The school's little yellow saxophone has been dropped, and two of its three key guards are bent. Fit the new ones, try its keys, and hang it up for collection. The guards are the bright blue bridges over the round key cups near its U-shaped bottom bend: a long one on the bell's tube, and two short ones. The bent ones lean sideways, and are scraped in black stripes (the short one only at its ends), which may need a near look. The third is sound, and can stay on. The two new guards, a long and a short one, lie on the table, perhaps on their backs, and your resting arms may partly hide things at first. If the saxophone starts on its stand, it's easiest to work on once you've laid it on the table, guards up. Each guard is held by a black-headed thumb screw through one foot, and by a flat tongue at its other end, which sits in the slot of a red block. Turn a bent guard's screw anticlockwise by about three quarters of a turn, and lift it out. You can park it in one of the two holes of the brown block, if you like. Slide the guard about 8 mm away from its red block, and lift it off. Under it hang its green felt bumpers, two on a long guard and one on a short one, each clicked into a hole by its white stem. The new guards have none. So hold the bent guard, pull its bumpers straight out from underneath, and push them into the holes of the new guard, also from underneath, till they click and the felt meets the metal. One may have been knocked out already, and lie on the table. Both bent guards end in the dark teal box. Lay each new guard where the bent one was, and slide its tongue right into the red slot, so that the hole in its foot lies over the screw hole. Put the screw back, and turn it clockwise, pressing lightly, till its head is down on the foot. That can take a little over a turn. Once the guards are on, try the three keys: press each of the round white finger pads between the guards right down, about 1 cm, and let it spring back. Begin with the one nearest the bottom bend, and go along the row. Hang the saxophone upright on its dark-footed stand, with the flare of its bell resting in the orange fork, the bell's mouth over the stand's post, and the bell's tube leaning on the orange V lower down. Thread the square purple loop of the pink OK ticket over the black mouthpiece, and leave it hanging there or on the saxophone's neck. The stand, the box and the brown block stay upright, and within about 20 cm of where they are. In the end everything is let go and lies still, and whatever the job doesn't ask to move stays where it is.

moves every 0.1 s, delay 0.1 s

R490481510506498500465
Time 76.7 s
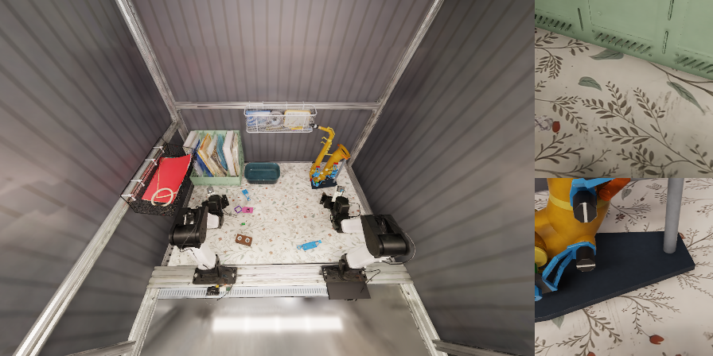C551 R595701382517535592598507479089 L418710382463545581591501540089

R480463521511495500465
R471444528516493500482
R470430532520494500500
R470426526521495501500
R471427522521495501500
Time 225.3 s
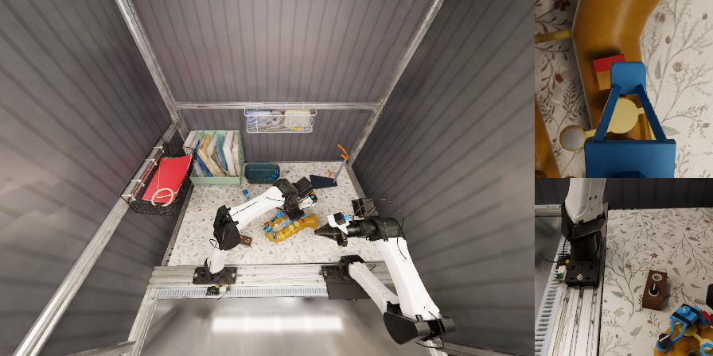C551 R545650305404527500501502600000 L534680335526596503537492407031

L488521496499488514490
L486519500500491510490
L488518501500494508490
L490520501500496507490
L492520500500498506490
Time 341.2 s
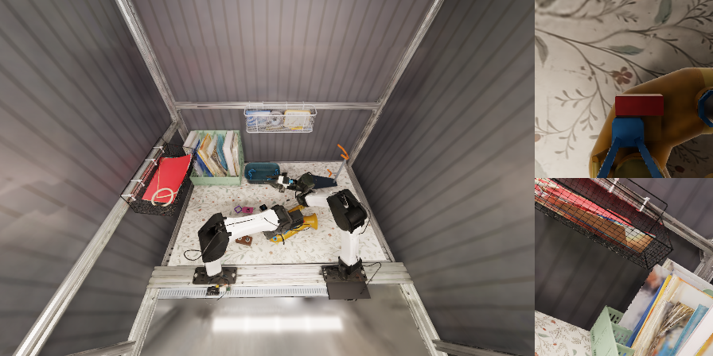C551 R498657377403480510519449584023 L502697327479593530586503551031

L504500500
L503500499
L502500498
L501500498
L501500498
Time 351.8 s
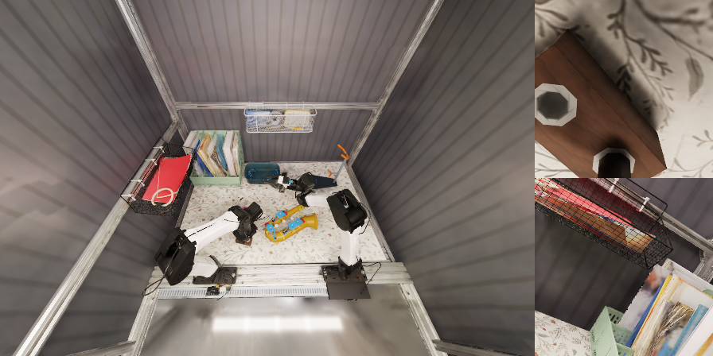C551 R498657377403480510519449584023 L474708321502600502576497564031

L496518495497501502500
L496518494497501502500
L496515495498501502500
L496512495498500502500
L496510494498500502500
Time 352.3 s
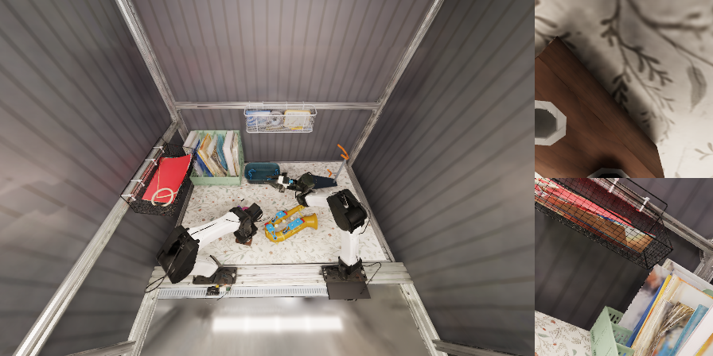C551 R498657377403480510519449584023 L474711322502600502577497564031

L496509494497500502500
L495509494497500503500
L496509494497500503500
L496509494498500502500
L496508495498500502500
L496508495498500502500
L497505497
L499496499
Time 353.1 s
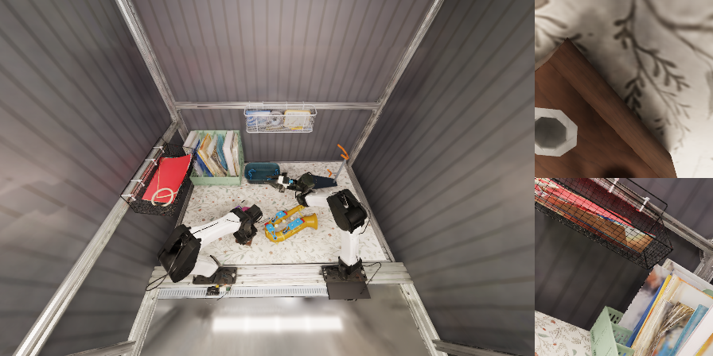C551 R498657377403480510519449584023 L473714321501600500577499564031

L499490499
L499485499
L499480499
L501476501
L500475501
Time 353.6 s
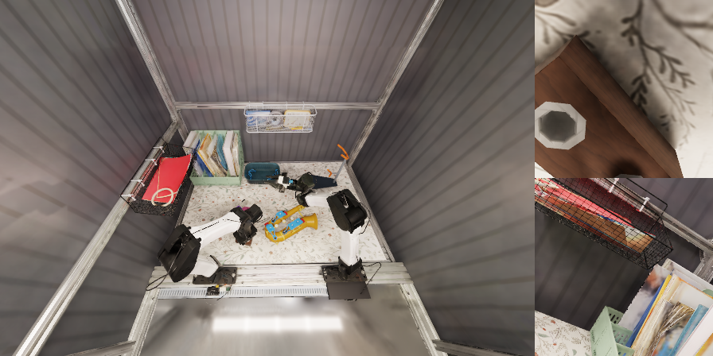C551 R498657377403480510519449584023 L473712320500600499577500564031

L499480500
L498486499
L498490498
L499490499
L500490500
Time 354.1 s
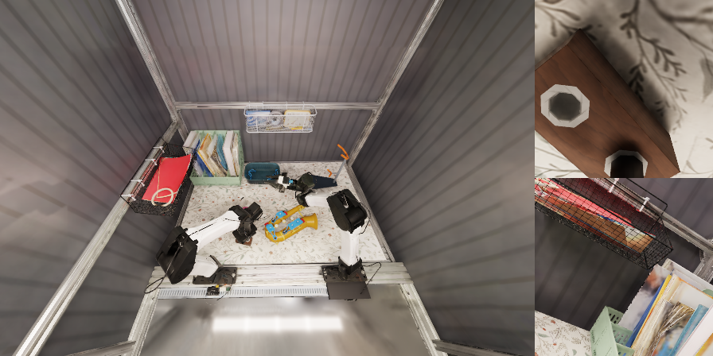C551 R498657377403480510519449584023 L473709320500600499577501564031

L500490501
L500492501
L500495501
hold
hold
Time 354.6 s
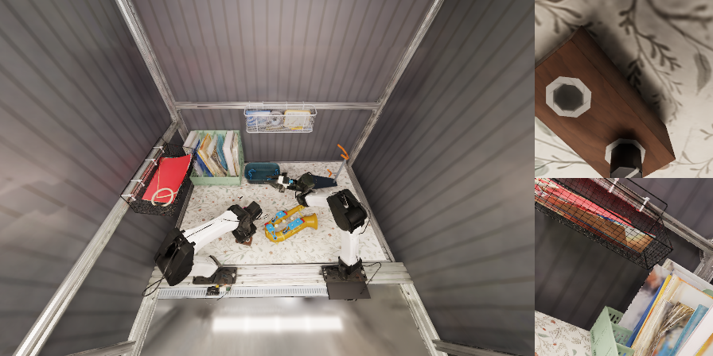C551 R498657377403480510519449584023 L473706320501600500577500564031

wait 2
L501504500
L501508500500501500500
L501511500
L501515500
L500517498
L500518497
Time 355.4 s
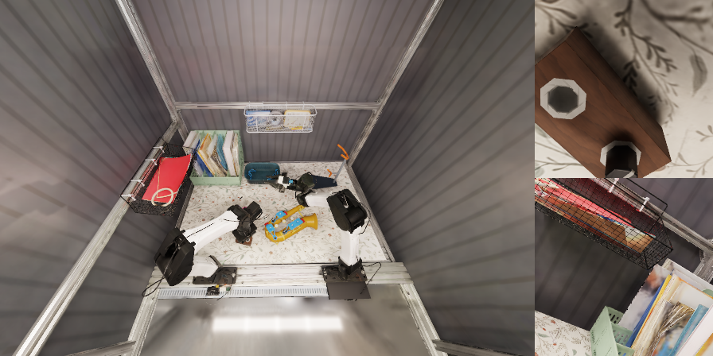C551 R498657377403480510519449584023 L473707321501600501577498564031

L500517498
L500517498
L500517498
L500517498
L500514498
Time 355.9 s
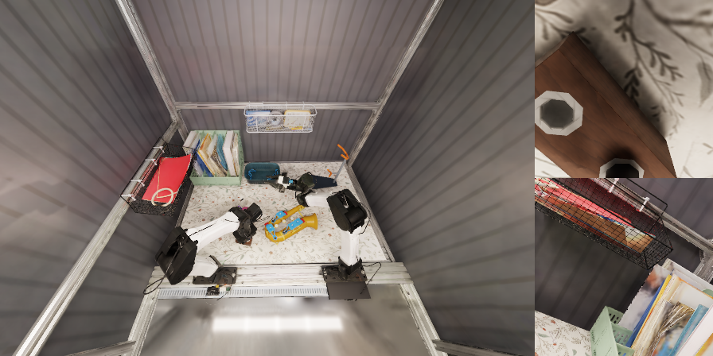C551 R498657377403480510519449584023 L473710321501600501576498564031

L499512498
L499510497
L498510496
L498510496
L498509496
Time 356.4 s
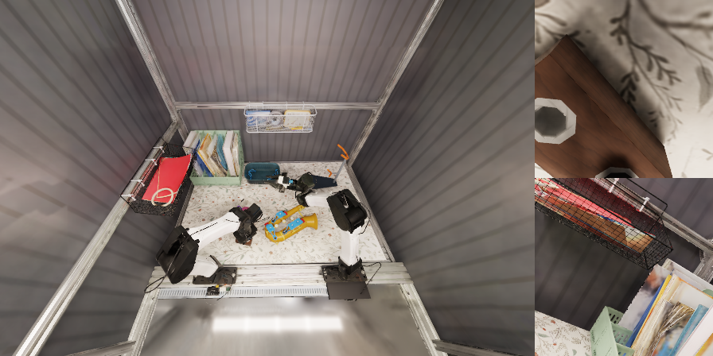C551 R498657377403480510519449584023 L473712321502600501576498564031

L499507497
L500504499
L501502500
hold
hold
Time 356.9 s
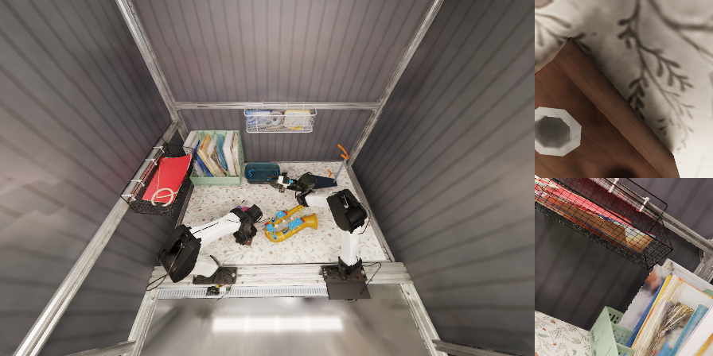C551 R498657377403480510519449584023 L473714320501600500577499564031

hold
hold
L499500499500500500469
L499500499500500500469
L500500499500500500486
L500500499500500500486
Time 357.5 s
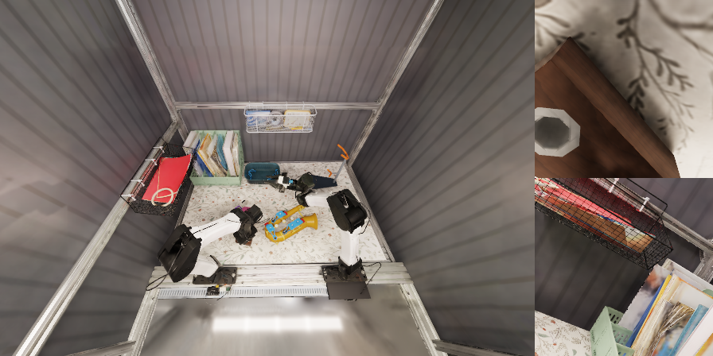C551 R498657377403480510519449584023 L473714320500600500577499564015

L500500499500500500486
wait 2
L500490499
L500480499
L500467499
L502454502
L509443503500498499490
L514437502499496500490
L526441499498493501490
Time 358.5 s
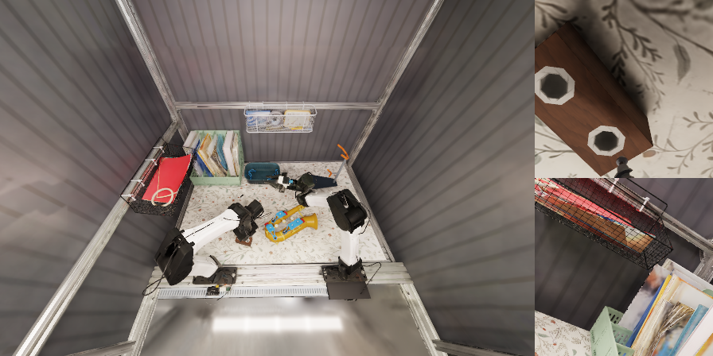C551 R498657377403480510519449584023 L476701322502600502578497563015

L533449496497490503490
L536471491496488504490
L535486490496486504490
L532494492497485503490
L533496496498485502490
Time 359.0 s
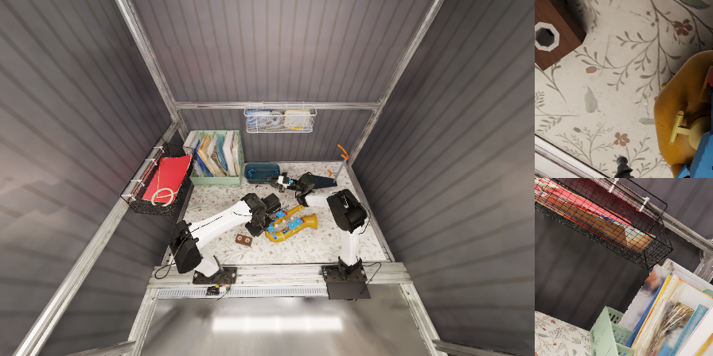C551 R498657377403480510519449584023 L492687320502600501574498567015

L533496499500485501490
L530496499500487500490
L525496500500489500490
L518496501500490500490
L512500501500492500490
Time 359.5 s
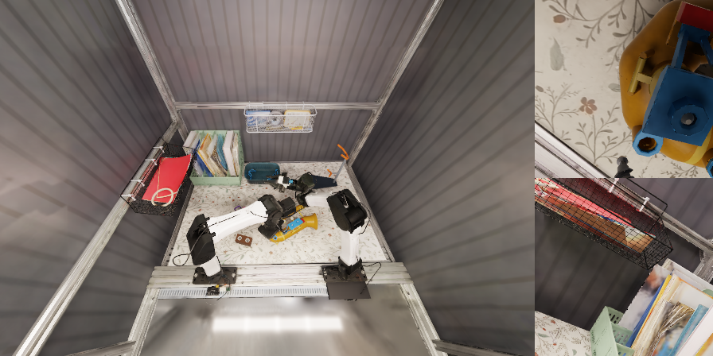C551 R498657377403480510519449584023 L504687318501600500566500575015

L507503501500494500490
L506505501500495500490
L507506502500496500490
L507509502500496500490
L507510501500497501490
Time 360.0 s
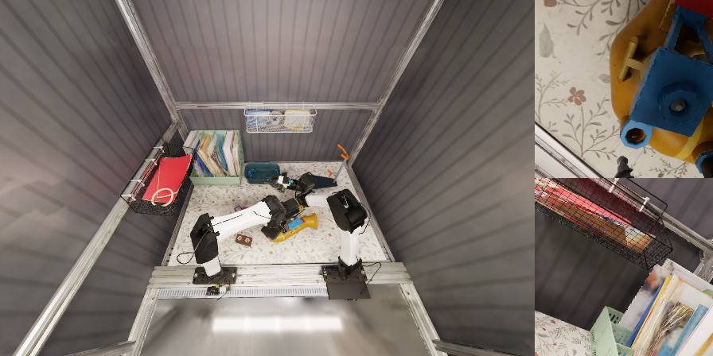C551 R498657377403480510519449584023 L507689318501600500563500578015

L506510501500497500490
L505507501
L503504502
L503502502
L502501502
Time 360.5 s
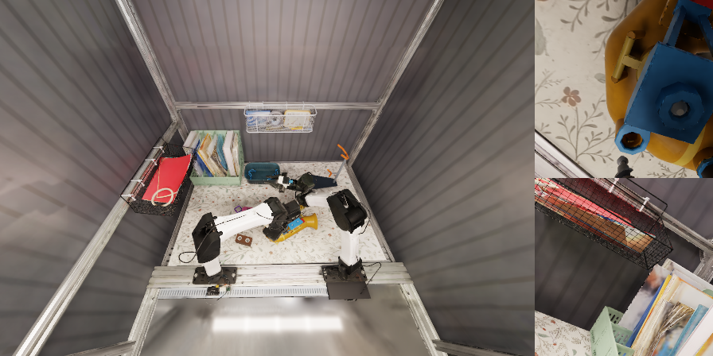C551 R498657377403480510519449584023 L508691318501600500562499578015

L502501502
L501501502
L501501502
hold
L501499501
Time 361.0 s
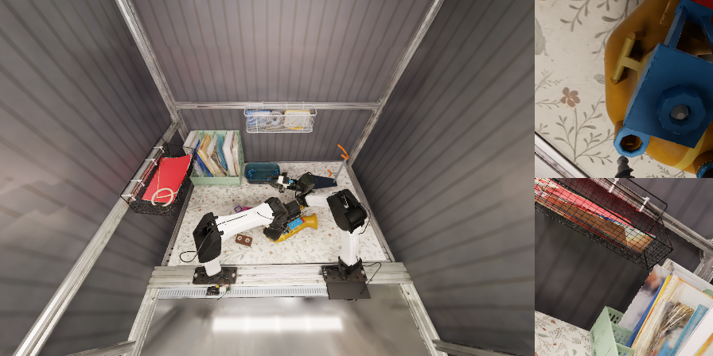C551 R498657377403480510519449584023 L508692318500600500561500579015

L501498501
L501498501
L501498501
L501498501
L501498501
L501499501
hold
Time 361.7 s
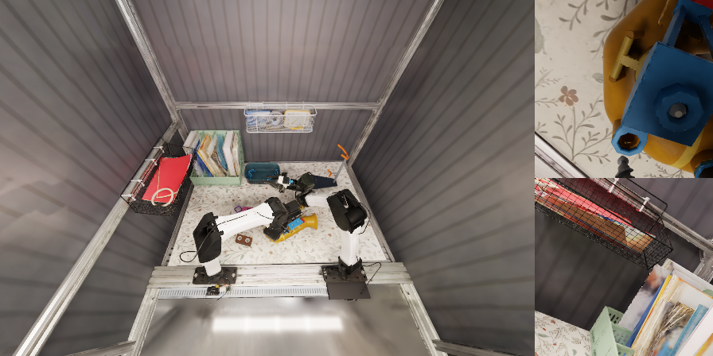C551 R498657377403480510519449584023 L509692318501600500561500579015

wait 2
L500502502
L501504504500499501490
L501504504
L501505503
L501504503
L500503502
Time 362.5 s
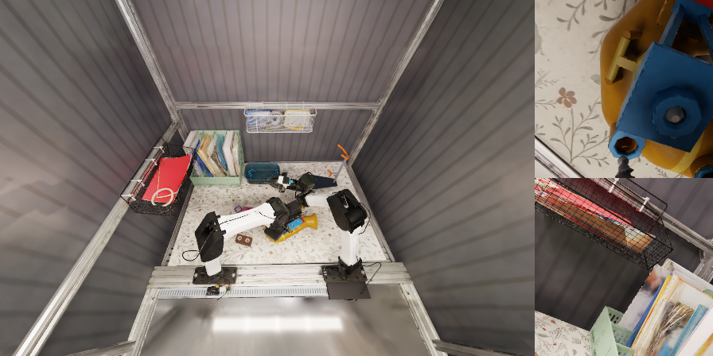C551 R498657377403480510519449584023 L509693318500600499561501579015

L499503502
L498503501
L498503501
L498503501
L497503501
L497503501
L497503500
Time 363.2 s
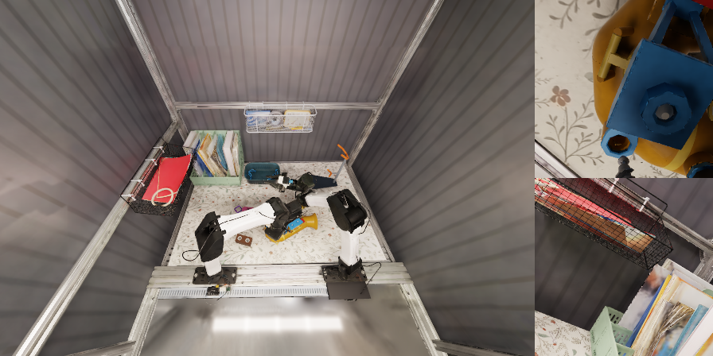C551 R498657377403480510519449584023 L510693319501600500561500580015

L498502499
L498502499
hold
hold
hold
